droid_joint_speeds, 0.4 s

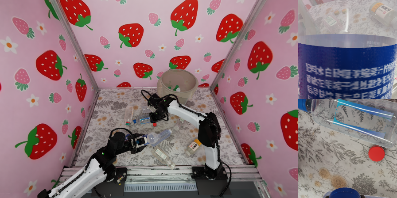R joints 45 117 102 -60 -10 17, 305 31 130, 6 30 -95, 48 -85 -24, 29. L joints -41 32 18 -11 20 32, 152 93 168, 41 -82 -39, -89 -28 -35, 56. Camera -118 62 883, 64 0 -77, -1 -100 -1

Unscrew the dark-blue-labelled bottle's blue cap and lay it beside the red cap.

[0.00, 0.37, 0.22, 0.08, 0.01, 0.61, 0.87, 0.00, 0.00, 0.00, 0.00, 0.00, 0.00, 0.44]
